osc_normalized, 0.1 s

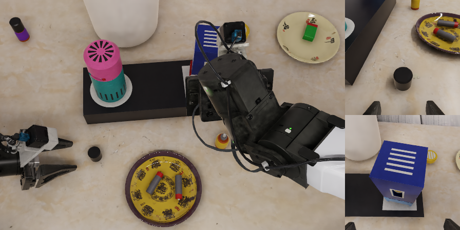R 321 -97 199, 79 10 -60, 12 -99 -1, 90. L 234 194 39, 23 -88 -43, -97 -26 1, 45. Camera 3 -2 745, 41 -2 -91, -1 -100 2

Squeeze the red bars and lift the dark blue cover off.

[0.021, 0.018, 0.004, -0.006, 0.009, -0.034, -0.92, 0.000, 0.000, 0.000, 0.000, 0.000, 0.000, 0.01]
